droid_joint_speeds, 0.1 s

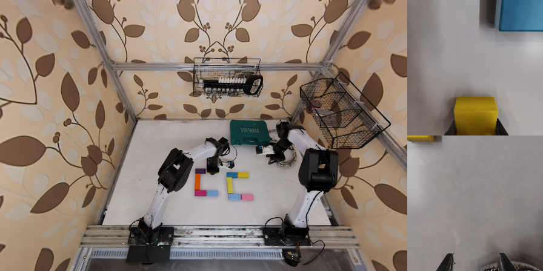R joints -4 113 88 -66 -11 -94, 369 -299 72, 0 20 -98, 100 -1 0, 40. L joints -41 130 101 -61 0 50, 327 20 14, 0 0 -100, -100 1 0, 29. Camera -127 59 889, 63 1 -77, 1 -100 -1

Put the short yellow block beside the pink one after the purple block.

[0.00, 0.00, 0.00, 0.00, 0.00, 0.00, 0.57, 0.01, -0.01, -0.01, 0.00, 0.00, 0.00, 1.00]
